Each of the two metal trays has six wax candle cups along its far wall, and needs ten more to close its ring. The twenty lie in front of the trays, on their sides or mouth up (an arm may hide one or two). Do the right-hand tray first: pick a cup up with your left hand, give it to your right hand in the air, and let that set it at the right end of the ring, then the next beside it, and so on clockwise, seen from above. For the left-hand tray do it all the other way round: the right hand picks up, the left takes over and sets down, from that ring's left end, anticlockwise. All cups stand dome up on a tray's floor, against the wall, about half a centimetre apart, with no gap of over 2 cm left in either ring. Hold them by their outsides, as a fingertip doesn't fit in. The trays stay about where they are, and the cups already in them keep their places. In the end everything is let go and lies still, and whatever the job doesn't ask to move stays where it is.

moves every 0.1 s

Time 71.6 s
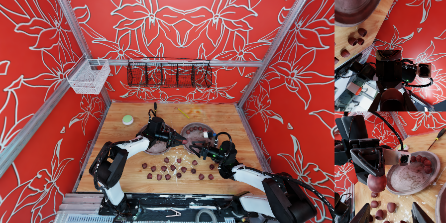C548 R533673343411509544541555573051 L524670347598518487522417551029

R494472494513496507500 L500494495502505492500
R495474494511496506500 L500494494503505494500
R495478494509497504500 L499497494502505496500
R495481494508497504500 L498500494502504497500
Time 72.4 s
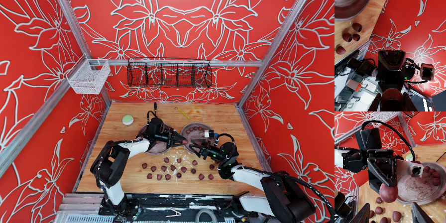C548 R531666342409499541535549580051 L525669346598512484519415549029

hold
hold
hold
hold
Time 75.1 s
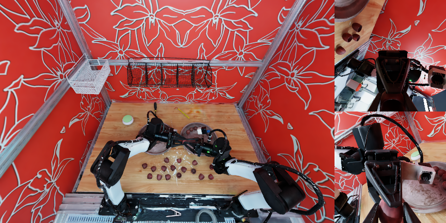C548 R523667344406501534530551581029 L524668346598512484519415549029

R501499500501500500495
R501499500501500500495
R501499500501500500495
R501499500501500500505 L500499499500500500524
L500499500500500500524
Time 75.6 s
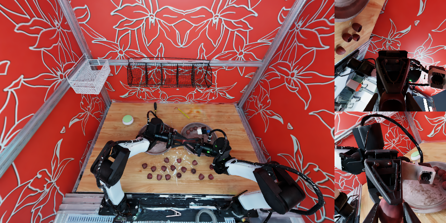C548 R523667344406501534530551581029 L524668346598512484519415549037

L500499499500500500515
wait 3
L499499500
hold
R505499498500501501500 L494499502500499500500
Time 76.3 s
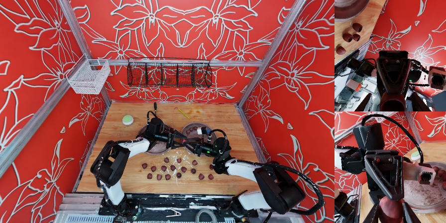C548 R523667344406501534530550581029 L524669346598512484519415550052

R509500497500502501500 L489498503500497500500
R513499496500504500500 L484497505501496500500
R515499494499505500500 L483494505503497501500
R513497496497505497500 L487492503507500503500
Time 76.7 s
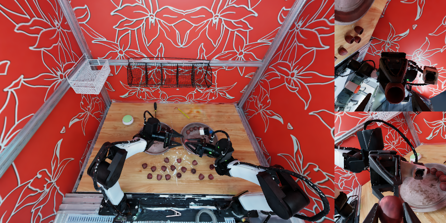C548 R526665343407499536531549581029 L520669347598514488518415550052

R511500499493506495500 L490491500509502505500
R514506505488508491500 L490491498513505507500
R517509511484511488500 L488492496516507509500
R523514517482513485500 L481499492519509511495
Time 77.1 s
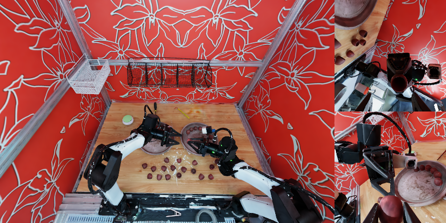C548 R530662344409507541539552576029 L517666348597522487525411539051

R527521518480513484500 L476506488519510513495
R533531520478513482500 L469513482519511515500
R537536519477513482500 L464517479520511516500
R539536518478512482500 L461520477520512516500
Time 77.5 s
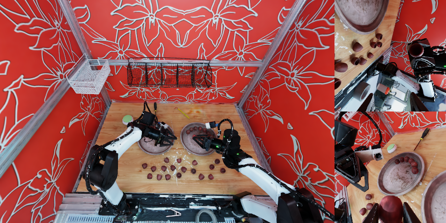C548 R539665351418527550556556561029 L508669345591538485540410519048

R539537517478511483500 L460519477521513516500
R528532510482508487500 L471511482517511511500
R528532509482507487500 L471510483517511511500
R530531510483508487500 L469511484518511511500
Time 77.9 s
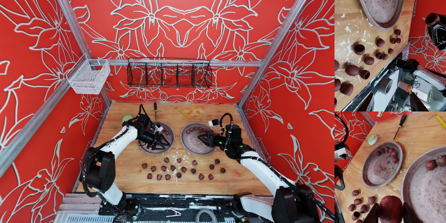C548 R548672357427545551568557546029 L498674341584552484552415499048

R527524510486507489500 L474510487515509509500
R529526510486508488500 L471515484515509510500
R531528510484508487500 L468520482515511512500
R535530514482510485500 L463524481518511514500
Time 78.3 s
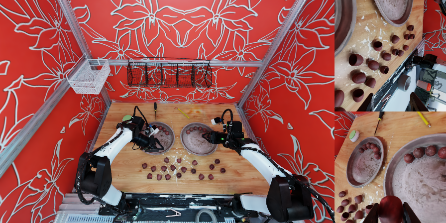C548 R557678362437559551577554533029 L489678337577562488560422481048

R537531514481511484500 L462523482520512515500
R534531510480511483500 L464524482520513516500
R533531507479511483500 L466523485520513516500
R530529504479512483500 L469523487520513516500
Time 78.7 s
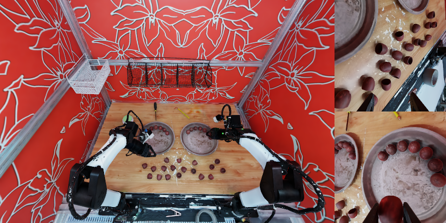C548 R566685369452575546587546517029 L478684332566575495567438460048

R529529502479512483500 L471523489521512516500
R526527499479512484500 L474521493522512516500
R524526498479513484500 L477519497522512516500
R520524495479513484500 L480518500522512516500
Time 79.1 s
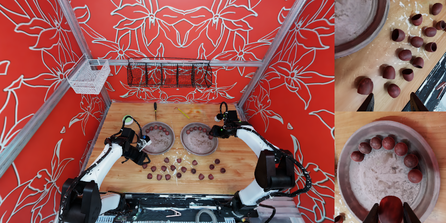C548 R573690372468587537594533502029 L471690327554584505570458442048

R517523493479513484500 L482518501522512516500
R513521491480512485500 L485517502522512516500
R511521489480512485500 L488516504523512516500
R510517487484510489500 L493510506517508512500
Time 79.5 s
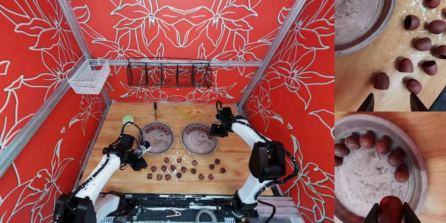C548 R575695374483595527597521489029 L466696326542589518568482428048

R508515487485509490500 L495509507516507511500
R507514486486508491500 L496508509515506510500
R506513489487508491500 L496509506514507510500
R505514489488507492500 L497508507513506509500
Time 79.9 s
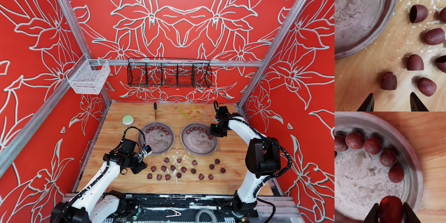C548 R576697374490597520597513482029 L465699326535590527564498423048

R505513488489506492500 L498508508512505507500
R505512488490506493500 L499508507511505507500
R504510489491505494500 L499506507509504506500
R504509490492504495500 L500502507507503504500
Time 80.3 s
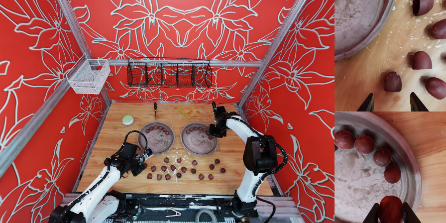C548 R577699374495599516597509478029 L464702326531589533560509420048

R503507490493503496500 L500500507505502502500
R503507490493502496500 L501499506503501501500
R502506490494502497500 L502499504
R502506490494501497500 L502500503
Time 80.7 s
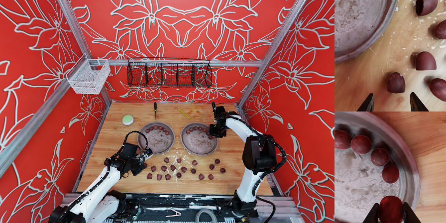C548 R577699374496599515597507477029 L464702327530589535559512420048

R501506491495501497500 L502500503
R501504494496501498500 L502500503
R501502497
hold
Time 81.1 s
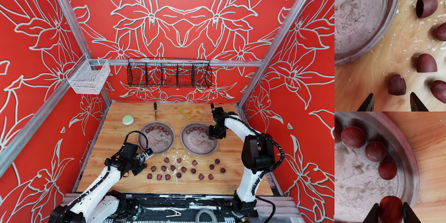C548 R577701371499600510597504475029 L464701327530588536559513420048

hold
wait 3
R501503501 L502502499499500499500
R501506501499500500500 L504505499499501497500
R502513501497500500500 L504512499495501498500
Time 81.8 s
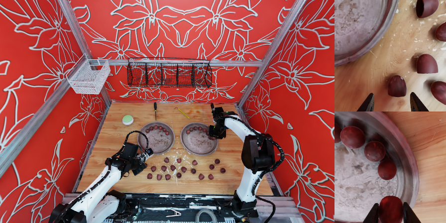C548 R577701371499600509597503475029 L465702327530589536559512420048

R502519501495500500500 L504516498492501499500
R502518502496500500500 L504515498492501499500
R501514502497500500500 L504510499493500499500
R500510502498500500500 L504506500495500499500
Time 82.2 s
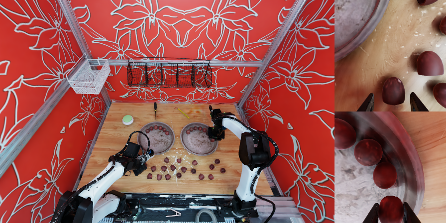C548 R577707371500600503597501475029 L465708327528592527558506419048

R500509503 L503506500495500499500
R500509502499500500500 L504502502496500498500
R501509501498500500500 L504502503496500498500
R501510502 L504501503496500498500
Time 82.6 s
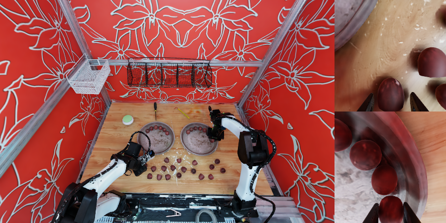C548 R577709371500600501597500475029 L464712326526594522558502419048

R501510502498500500500 L504501504496500499500
R501507501 L505498504
R501504502 L504496504
R501502501 L504494504
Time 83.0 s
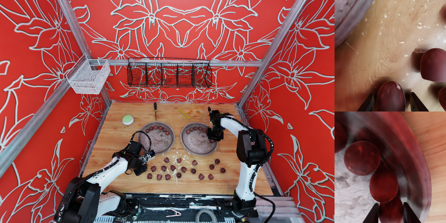C548 R577711371500600500597500475029 L465713326525595519558501419048

R501502501 L504494503
R501502501 L504494503
R501502501 L503494503
R501502501 L503495502
R500502501 L502497500
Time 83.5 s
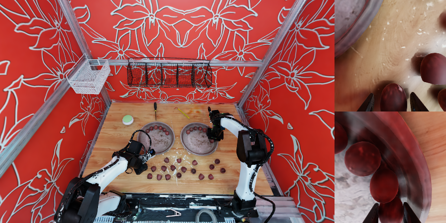C548 R577711371500600500597500475029 L465711327527594520558501418048

L501499498
L500500497
L499501497
L499500499
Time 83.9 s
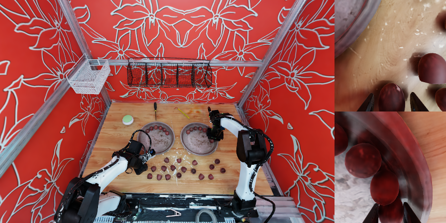C548 R577711371500600500597500475029 L466711327527594519558500418048

hold
hold
hold
hold
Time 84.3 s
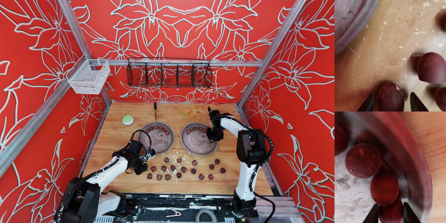C548 R577711371500600500597500475029 L466711327527594519558500418048

R500500499500500500514 L500500500501500500476
R500500499500500500509 L500500500501500500476
L500500500501500500487
L500500500501499500495
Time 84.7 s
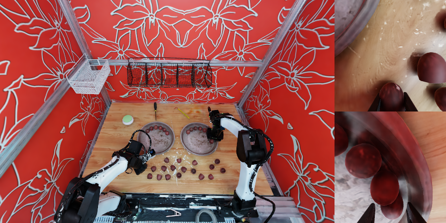C548 R577711372500600500597500475038 L466711327527594519558500418029

L500500500501499500495
L499500501500499500495
L499501500500500500505
R500499499 L499501500
R500498499 L500500500501500500500
R500488500503500501500 L500490500507500498500
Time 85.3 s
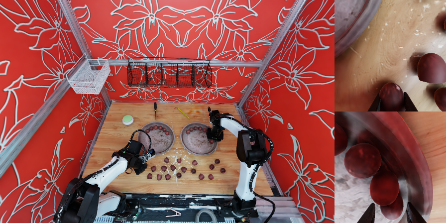C548 R577711371500600500597500475038 L466711327528594520558500419029

R500478500506500501500 L500479501513500496500
R499468500508500503506 L500471501517500494500
R498459502511500505506 L500470500517501494500
R495462501510500508511 L501479498510502495500
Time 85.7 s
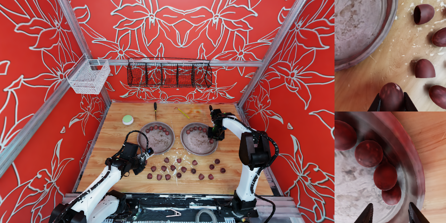C548 R577705371498600506597503475045 L466700328534586539558513420029

R492471496507500510508 L502486496504504496500
R484480488504500514505 L510489496497507496500
R476483482503499517500 L518485498495511495500
R468480478503499519500 L531479503496513493500
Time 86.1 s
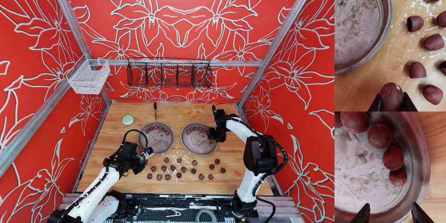C548 R574702366487599507596514475051 L469696328539584536556510417029

R463475478504500519500 L539478505497514492500
R461474479505500519500 L542481503496514493500
R458475477504500519500 L542483504496512493500
R457476475504500519500 L542483506496510492500
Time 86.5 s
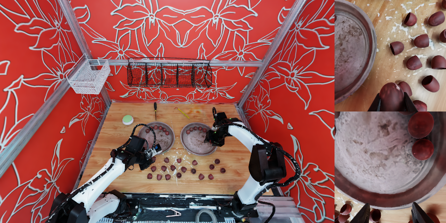C548 R565697358471595508592530475051 L481691329549583527543504410029

R458476476503501519500 L542484506496510492500
R457476476503501519500 L544485508496509491500
R457475476503501520500 L546484509497510491500
R458476476503501520500 L546485509497510491500
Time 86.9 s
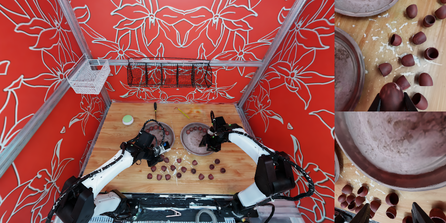C548 R555694349459591508587542475051 L492689330555582518535497406029

R459476477503501521500 L548486510497511490500
R459476479503501522500 L549487510496512489500
R462477482503501522500 L547489509496512489500
R464478484503501524500 L545492507496514488500
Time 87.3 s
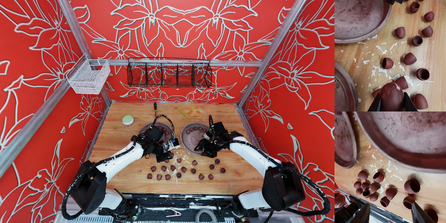C548 R544690340442581508577558473051 L507686333563577506522489403029

R467479487503500524500 L542494505496515488500
R471480491503500522500 L536495504496514489500
R472480495504499522500 L531499503497515488500
R475481497505499522500 L526500501497516488500
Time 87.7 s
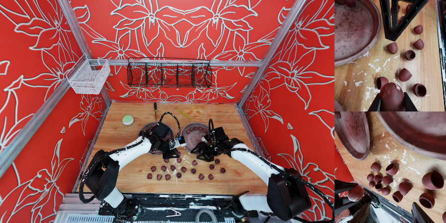C548 R538689336429570509566570471051 L516687335569572494510482402029

R477482498505499522500 L522502500497516489500
R481481500505499518500 L517501500498513491500
R483480502505498516500 L513501499499511492500
R485480503506498514500 L510502499499509492500
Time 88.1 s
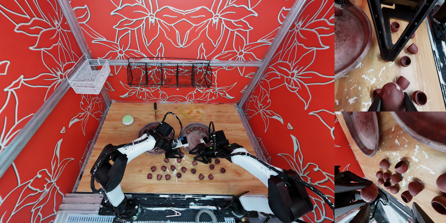C548 R535689335421560510555578470051 L521689334573567484499478402029

R486483501506498513500 L509504500499509493500
R488485501505498512500 L508506501499509493500
R488485501505498512500 L508505502500508493500
R488484501505497511500 L506504502500507494500
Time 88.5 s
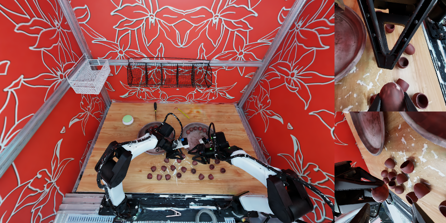C548 R533689335417555511550581470051 L522691334574564478492476403029

R490485501505498508500 L505501503500505495500
R492485501505498506500 L504499503501504496500
R493487500504498505500 L503498503501503496500
R494488499504497505500 L503499503500502497500
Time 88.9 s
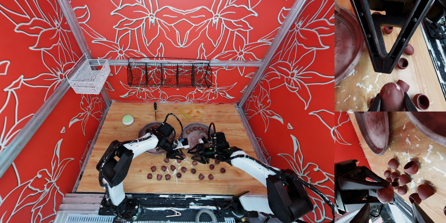C548 R532688335415551511547584471051 L523691333574563476489476403029

R494488499504497504500 L503499503500502497500
R495489499504498504500 L502499503
R497492500503498502500
R498495500
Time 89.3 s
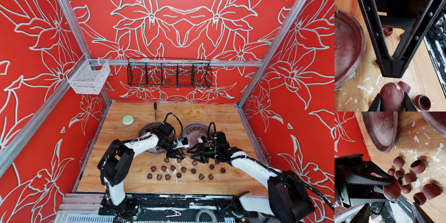C548 R531686335413548511544586475051 L523691334575561475487477404029

hold
hold
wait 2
R494504502499498499500
R489507502497497499500
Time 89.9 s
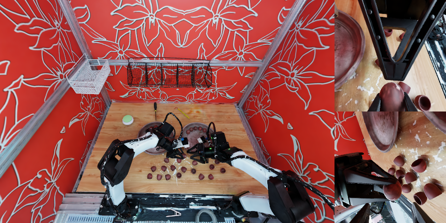C548 R530686334413548510545586475051 L523691334576561475487477404029

R487509503496496498500
R488508504497497498500
R490506504498498499500
R491505503498498499500
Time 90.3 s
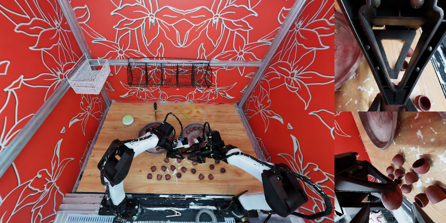C548 R526688334413550504547584474051 L523691334576561475487477404029

R492506504498498499500
R492506504498498499490
R492506504498498499490
R493505503498498499494
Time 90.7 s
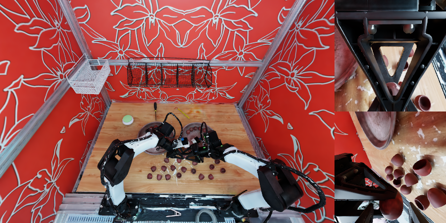C548 R524690334414550501548584474042 L523691334576561475487477404029

R495503503
R498502503
R499502502
R499502502
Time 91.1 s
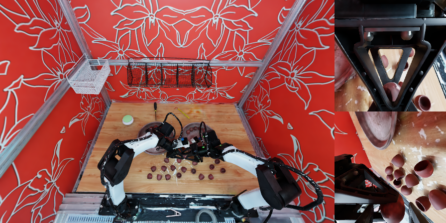C548 R523690335414550500549583474042 L523691334576561475487477404029

R499502502
R500502501
R500502500
hold
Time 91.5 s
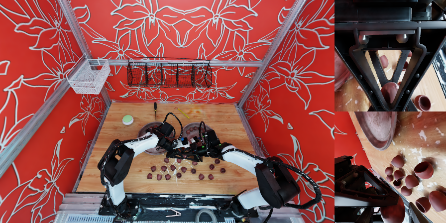C548 R523690335414551500549583474042 L523691334576561475487477404029

R500501499499500500481
R500501499499500500481
R500500499500500500490
R500499500500500500495
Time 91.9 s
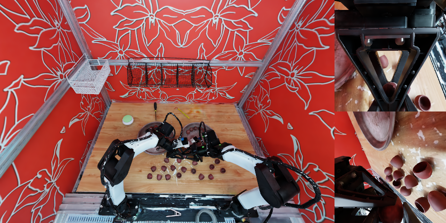C548 R523690335414551500549583473028 L523691334576561475487477404029

R500499500500500500495
R500499500500500500495
R500499500500500500505 L500501500500500500524
L500501500500500500524
L500501500500500500515
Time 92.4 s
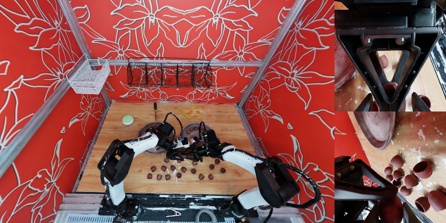C548 R523690335414551500549583473028 L523691334576561475487477404051

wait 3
R501500500
hold
R505498500501502500500 L495504500499499501500
R508496500502503501500 L490506499498497502500
R512493500503504501500 L485508499497496502500
R514493499503505500500 L482509498496494503500
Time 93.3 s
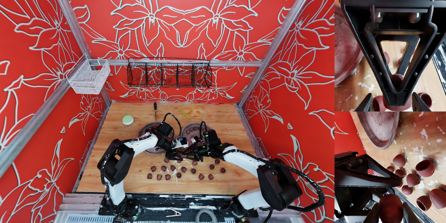C548 R524689335414550501548584475028 L522692335576561476489476404052

R514495500501505499500 L485501497497492503500
R512498500499505497500 L489491497498491502500
R513500502498505493500 L488482495499485503500
R515499505498506490500 L485477494499480503500
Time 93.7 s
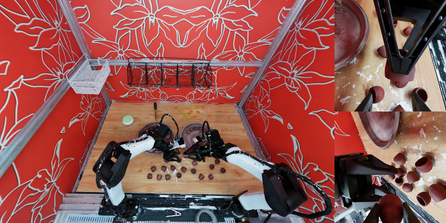C548 R526686334414552503549583473028 L517692333575563481500471404052

R522497513499508486500 L478480490498476504495
R529496518499509484500 L475484489498474504495
R539502521498509481500 L472490489497474505500
R545508521497509479500 L471493489497474505500
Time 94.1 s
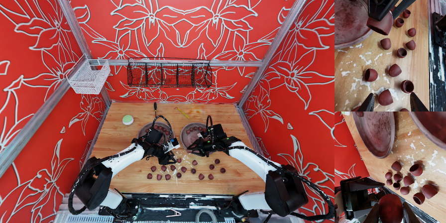C548 R531682340420560509555578471028 L511688329576565495520469407048

R540513515496506482500 L476496494498479504500
R541519513494506482500 L475498493498480504500
R542520513494505481500 L474500492498479504500
R540517514495505483500 L475501490499481504500
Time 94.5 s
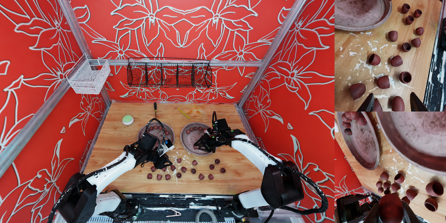C548 R543684347432572513565567465028 L502687325572568509541468415048

R541516517496505482500 L473501489499480504500
R543517516495506481500 L471503489498479505500
R540517514495506483500 L472507489496481505500
R542518515495506481500 L471508487496479505500
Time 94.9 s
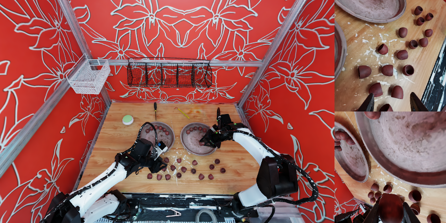C548 R552686354442580514571558461028 L496685323569569521555469422048

R545520515494507479500 L469511485495477506500
R536517512495506483500 L474510487496482505500
R535518510495506482500 L473511489496480506500
R534519508495507481500 L472514490495477506500
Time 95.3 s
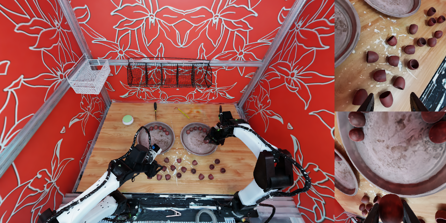C548 R562689359456589515577546456028 L489686319562572531570469435048

R534519510494508479500 L470517487495474507500
R534520509494509478500 L469517488495471507500
R530520506494510478500 L470518492495470508500
R526520503494510479500 L471520495495468508500
